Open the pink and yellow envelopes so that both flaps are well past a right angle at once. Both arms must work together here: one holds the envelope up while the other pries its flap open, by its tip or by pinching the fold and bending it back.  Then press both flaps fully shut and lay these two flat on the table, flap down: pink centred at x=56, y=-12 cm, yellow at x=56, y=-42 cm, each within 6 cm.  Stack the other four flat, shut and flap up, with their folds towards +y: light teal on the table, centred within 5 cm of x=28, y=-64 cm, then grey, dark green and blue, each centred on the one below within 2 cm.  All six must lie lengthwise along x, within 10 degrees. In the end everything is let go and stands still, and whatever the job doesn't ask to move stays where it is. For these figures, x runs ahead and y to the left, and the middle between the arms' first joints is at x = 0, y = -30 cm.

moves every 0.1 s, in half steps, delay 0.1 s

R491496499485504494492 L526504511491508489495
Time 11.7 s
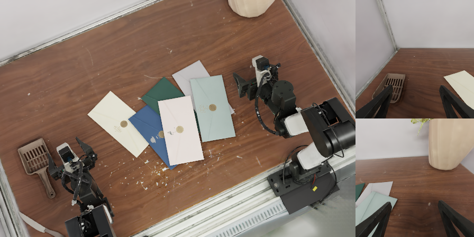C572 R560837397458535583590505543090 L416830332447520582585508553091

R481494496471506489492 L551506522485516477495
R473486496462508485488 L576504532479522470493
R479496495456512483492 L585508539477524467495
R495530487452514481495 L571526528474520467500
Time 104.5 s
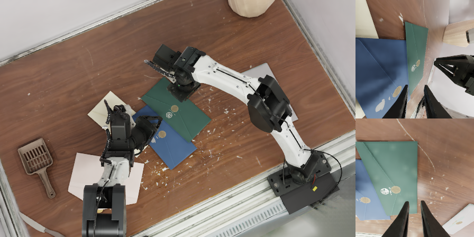C572 R509842378502600503571497571023 L488842354557557559541418540032

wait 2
R506516502498500499495 L502500501
R511530505498500499495 L502502501
R515546506498500499491 L503502502
R517552504498498499493 L505502503
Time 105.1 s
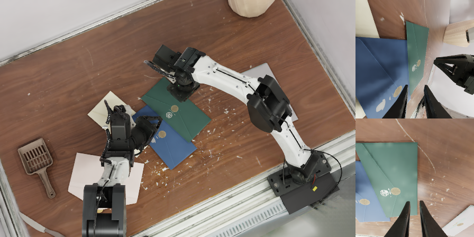C572 R510845378502600503571497571017 L488842354557558558541418541032

R511538505 L505500503
R506530509 L505500506
R502528511 L506498509
R504524508 L506498509
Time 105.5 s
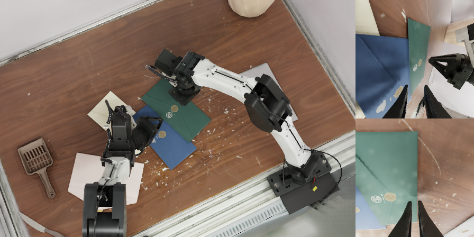C572 R510850378502600503571497570013 L488843354558558557541419541032

R507526505 L505494511503500500500
R508526503 L505492513
R509524504 L504492515
R509520504 L506492516
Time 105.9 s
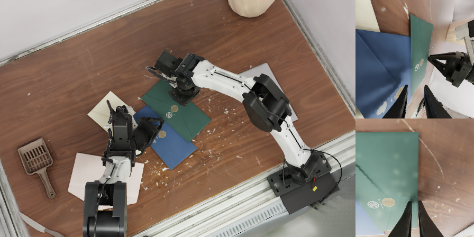C572 R510852378501600504571497570013 L489845353558559556541419542032

R510516503 L506488519506500499500
R510512503 L506488522507498500500
R510510503 L507486525508498499500
R510510503497498498494 L506482526508498499500
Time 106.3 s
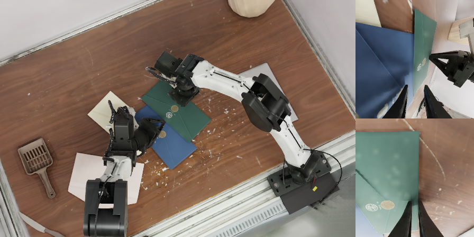C572 R510853378501600504571497571013 L490846353559560555542420543032

R510510503497498498494 L503480527508498499500
R510510500497498498490 L503478527510498500500
R507510497497498498495 L503478524510498500500
R505508496 L504480522508498499500
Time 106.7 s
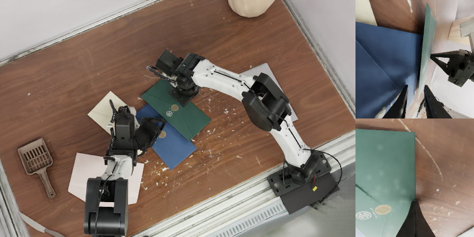C572 R510853379501600504570497571000 L491847354559560555542420542032

R503508495 L501480523508498499500
R503508495 L501480523508496499500
R505508496 L500482520507498500500
R505508496 L501486513
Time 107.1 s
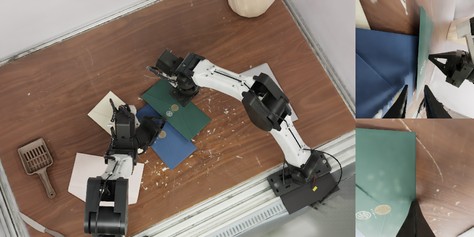C572 R510853379501600504570497571000 L491845356559558556541419541032

R505508496 L500492507
R505508496
R505508496
R505508496
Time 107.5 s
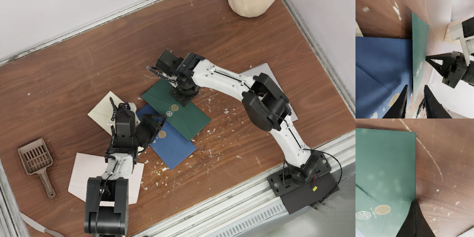C572 R510853379501600504570497571000 L491844357558558557542418540032

R505506496
R505506496
R505506496
R505506496
R505506496 L508506506
R505506496 L519512511
R505508496 L529512525
R505506496 L533512533500498500500
R505506496 L524510535501494498500
R505506496 L518510530501492498500
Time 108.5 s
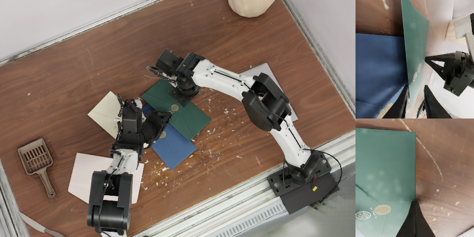C572 R510853379501600504570497571000 L496846360559558556542419540032

R505506496 L509498521501492498487
R505506496 L504484515503494500487
R505500496 L502474511503496500480
R505494496 L503466512506498499487
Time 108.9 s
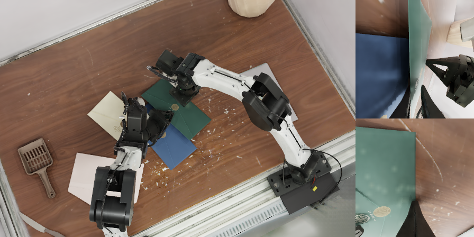C572 R510853379501600504570497571000 L497848362557560557541420543014

R508482499498500499514 L507460515507500497486
R510468500500500500507 L507458515507500497491
R528452505500500500508 L504466508503498500495
R537434507 L495488497495496504500
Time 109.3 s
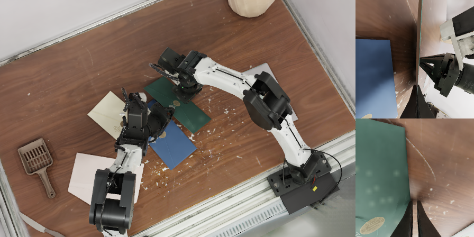C572 R514853380504600502571496570006 L499841365558555559540417538002

R546418511504498505512 L494480488493498503500
R555408512504498505509 L495470487
R544400514509498509505 L495464487
R527402514512496514500 L495462489
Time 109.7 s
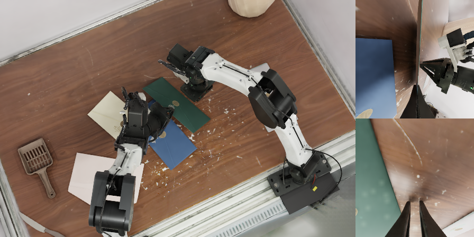C572 R523851381508600497572496570018 L498839363557558558540419542002

R512410511514496515500 L496466492
R507416510512496514506 L496468495
R503422512514496515506 L496470495
R505426511514496515500 L497470498
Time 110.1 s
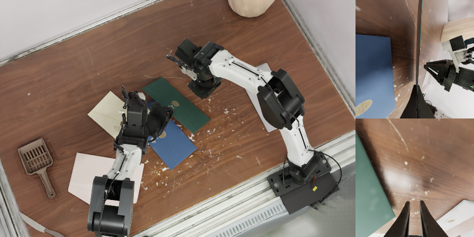C572 R528847381508600497571497570023 L498837363557559557541419542002

R505426511515498513500 L497468498
R500422514517498514500 L497468500
R497424515517498514500 L497468500
R501426513514498515500 L497468500
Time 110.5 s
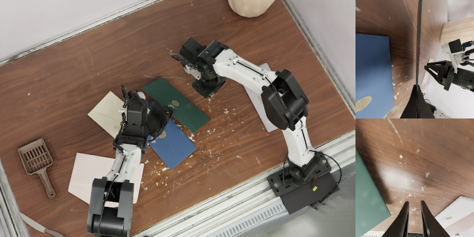C572 R531845380507600497571497571023 L498835363557559557541419543002

R496428512514498515500 L497472498
R493432513515498513500 L497474498
R487434511515498513500 L497476498
R487436511515498513500 L497478500
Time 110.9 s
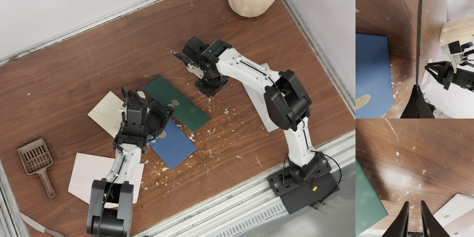C572 R532845381508600497571497571023 L498834363557559557541419543002

R485434511515498513500 L497478500
R485436511515498513500 L497478500506500499499
R485438511515498513500 L497480500
R486450512512500511500 L497488500
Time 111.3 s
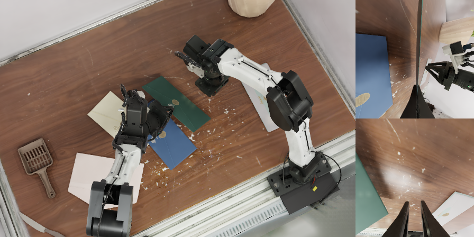C572 R532841381505600500570497571023 L498832363557558558540418542002

R489468512509500509500
R493488507
hold
R497504500
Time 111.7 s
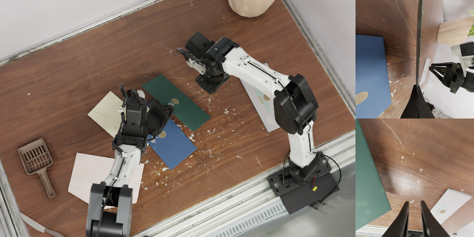C572 R531836382502600503571497571023 L498831363557557558540418541002

R499504502
R499504502
hold
hold
hold
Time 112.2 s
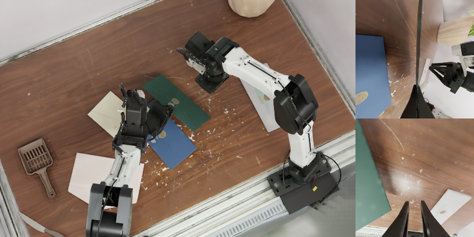C572 R530836382501600503571497571023 L498831363557557558540418541002

hold
R501504498 L501504498
R502504497 L501504498
R502504497 L501504498
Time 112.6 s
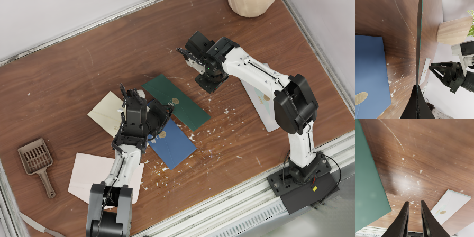C572 R530836382501600503571497571023 L498831363558557558540418540002

R504504498 L500504497
L500504497
L500504497
hold
hold
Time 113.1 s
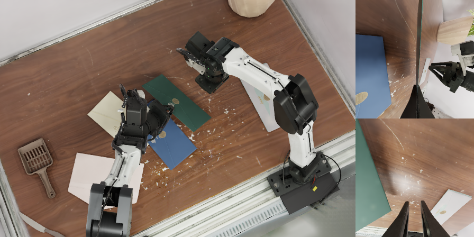C572 R531837382502600503571497571023 L499831362558557558540418541002

hold
R513472499500506500500 L529496504500504500499
R526446499500510500500 L559488507501508498499
R534420497499514502500 L581480514502512497499
R525424503500512503500 L563482518502506497499
R536422504502514504500 L561486521501504496499
R551430497499516502500 L563494523499504494499
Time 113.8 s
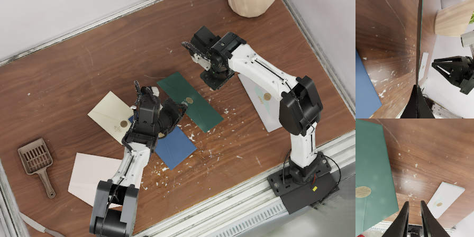C572 R535828383501600503574497568023 L510828362564555554543417535002

R566428493497518500500 L578492529501506496499
R550438496499514502500 L565492522
R553446494500514503500 L565492522501504496499
R563456494500514503500 L567492526501502496499
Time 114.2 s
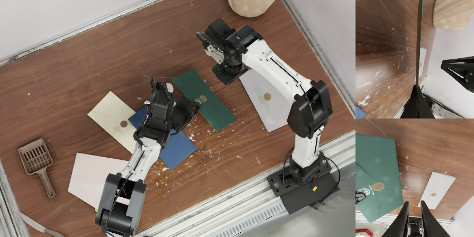C572 R545819383502600503579497561023 L522828364568554550543416532002

R579458493499516502500 L582494529502504494499
R563470494497512500500 L565498522501504496499
R563480491497510500500 L566498521501504496499
R569490490494508501500 L569498524502504494499
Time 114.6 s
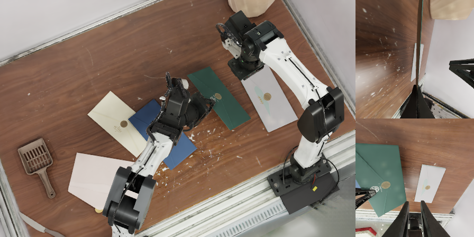C572 R555815383502600504584497554023 L533828365571552547544415528002

R584492489494510501500 L584498531502506494499
R563488494499508502500 L566500521501504496499
R560492491499506502500 L569502517501504496499
R563498491498506503500 L569504520499504494499
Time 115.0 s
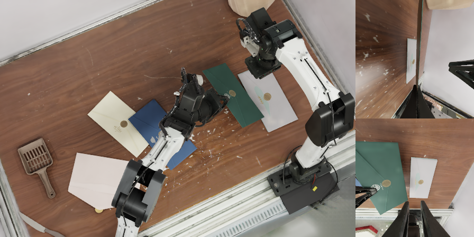C572 R568814382502600502588497548023 L544828368575549544543413524002

R579502493498508503500 L583506528502506494499
R563498498500508503500 L568510519499504494499
R539496501502502504500 L568516514498506496499
R524498500502500504500 L570518518498506496499
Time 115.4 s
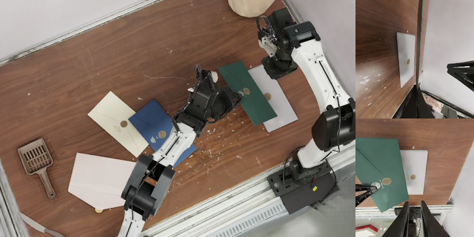C572 R579814382503600501591497542023 L554829369578548541543412521002

R529502501500502503500 L586520524501508496499
R523500499 L568522512498506496499
R512496501 L565538505495508497499
R500496500 L563548508495508497499
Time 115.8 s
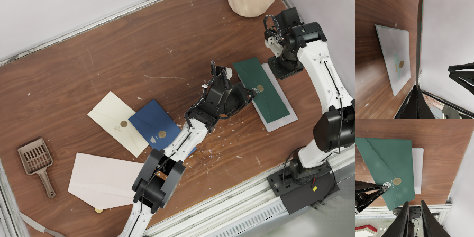C572 R582815382503600500591497541023 L565831372581545538542411517002

R497496500 L561546514498508496499
R497496500 L546552508497506498499
R497496500 L528550503
R498496499 L517536504
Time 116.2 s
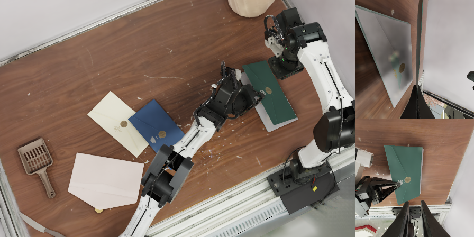C572 R582815382503600501591497542023 L572839373582545534542411516002

L511524508
L511512508
L511506508
L511508505
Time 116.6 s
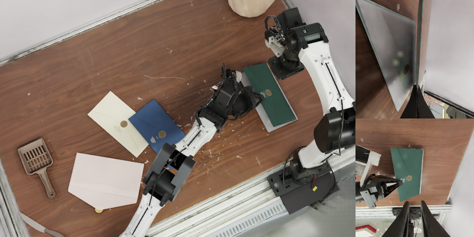C572 R582815382501600501591498542023 L572841373583545535542411516002

L509510504
L509508504498498499514
L508508503497498498507
L504506501497498498512
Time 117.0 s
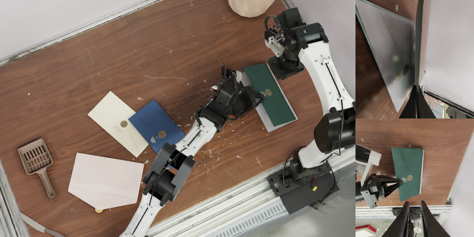C572 R582815382501600501591498542023 L572842374583544535542410516011

L500500500498498499505
L497498498498498499513
L491500496498500499509
L480510490498500499505
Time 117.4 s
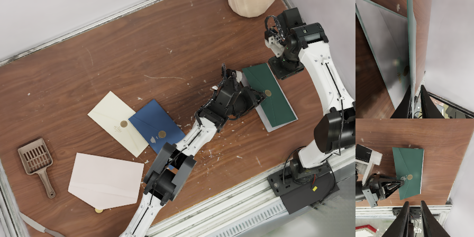C572 R582815382501600501591498542023 L572843373583544535541410516023

L470520486
L461518482
L455496487
L447464489
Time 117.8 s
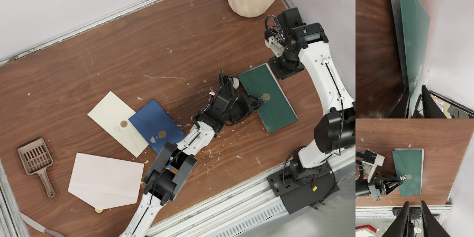C572 R582815382501600501591498542023 L569849369583545533541410517023

L440454487
L451450492
L466432496508498499500
L475428497510500497500
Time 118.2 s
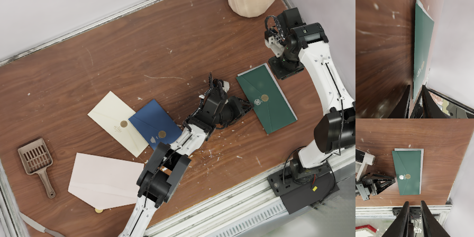C572 R582815382501600501591498542023 L562846368583546533541411519023

L476432493508500499500
L475440494
L475450494
L476458495
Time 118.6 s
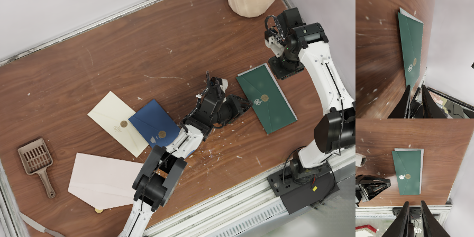C572 R582815382501600501591498542023 L560841367583544534540410517023

L477462494
L477462494
L479460492
L480460493
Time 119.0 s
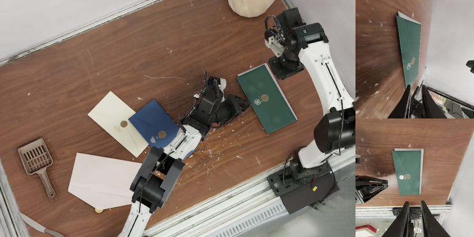C572 R582815382501600501591498542023 L559839367583544534541410517023

L483464496
L485470497
L485474497
L485474497
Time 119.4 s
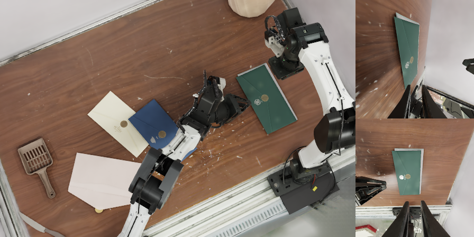C572 R582815382501600501591498542023 L559838366583544534541410517023

L485474497
L488474499
L494482501
L498496499
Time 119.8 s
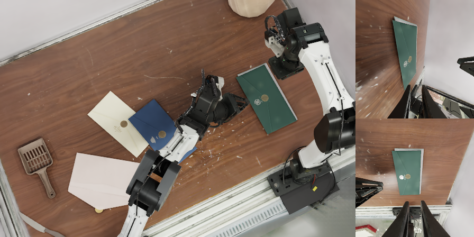C572 R582815382501600501591498542023 L557834367583543535540410516023

L500508497
L500508497
L501506498
L501504498
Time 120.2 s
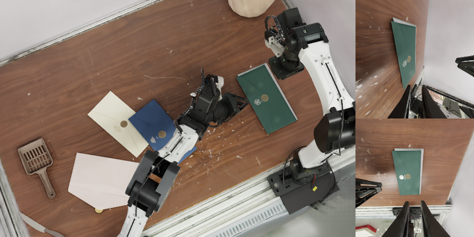C572 R582815382501600501591498542023 L557834366583544535541410516023

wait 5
R473508493500496500500 L475504487499498502500
R444516485 L446506476498494503500
R423524477500494500500 L424500468498492503500
R411524476502494501500 L417480475504490501500
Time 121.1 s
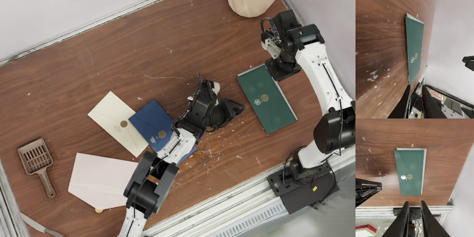C572 R576817379502600500589498545023 L550840361580549533544413523023

R413522477502496501500 L420466482508492499500
R414520480 L425468478508492499500
R438516487 L450476487508496499500
R439520486502502501500 L450482484507496500505
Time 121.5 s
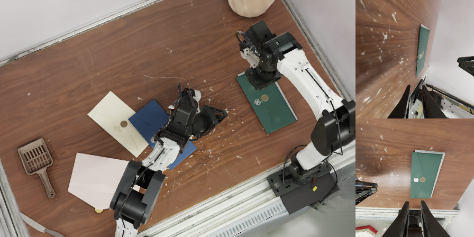C572 R563820375501600501587499550023 L537837356578550538544414525023

R434522482500500500500 L442486481507496500505
R417524478501498498500 L427488472504492501500
R436520483 L443484486506494499500
R438518487503502500500 L448482487507494500500
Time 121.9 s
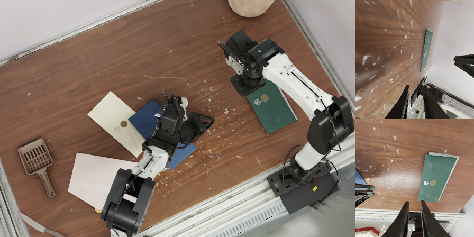C572 R552824371502600500585499553023 L526837351575552541544414528028

R432514488503502502500 L444486482507496500500
R417518485503498502500 L427492468503494502500
R429512489 L444490482504496501500
R427510492505500503500 L445492480503496502500
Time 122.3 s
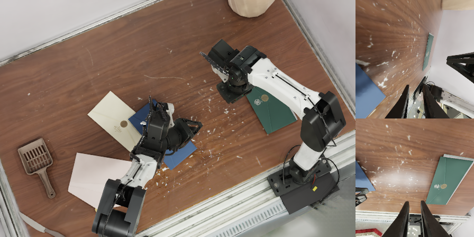C572 R542828367503600499584498555023 L515836348573552545543414528028

R425508491507500505500 L443498474500496503500
R410512485505498503500 L426506462499494504500
R428508488505498503500 L443502474
R429510489505500503500 L444504475499496504505
